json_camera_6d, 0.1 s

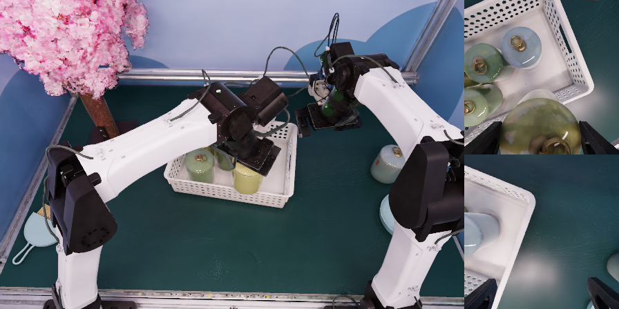R 222 -62 772, -6 36 93, 98 -16 13, 93. L 44 7 692, 21 29 93, 84 43 -32, 80. Camera 751, 0 -60 -80
{"right": {"position": [0.222, -0.062, 0.772], "rotation": [-0.194, -0.919, 0.344, 0.979, -0.159, 0.127], "gripper": 0.093}, "left": {"position": [0.044, 0.007, 0.692], "rotation": [0.493, -0.856, 0.153, 0.844, 0.429, -0.322], "gripper": 0.080}}

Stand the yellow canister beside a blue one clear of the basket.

{"right": {"position": [0.148, -0.075, 0.769], "rotation": [-0.375, -0.884, 0.279, 0.918, -0.313, 0.242], "gripper": 0.094}, "left": {"position": [-0.006, 0.039, 0.646], "rotation": [0.607, -0.795, 0.030, 0.731, 0.542, -0.415], "gripper": 0.039}}
